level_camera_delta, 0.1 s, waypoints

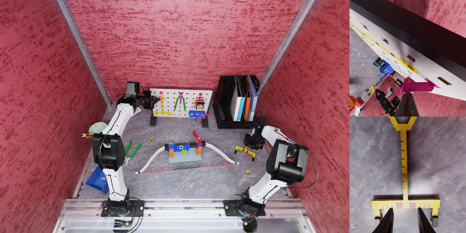R 482 827 441, 8 99 13, 89 -1 -46, 32. L -88 611 635, 69 45 56, 3 -79 61, 5. Camera 879, 1 77 63, 100 -2 0

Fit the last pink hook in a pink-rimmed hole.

R500500499501500500499 L498486512524500499495
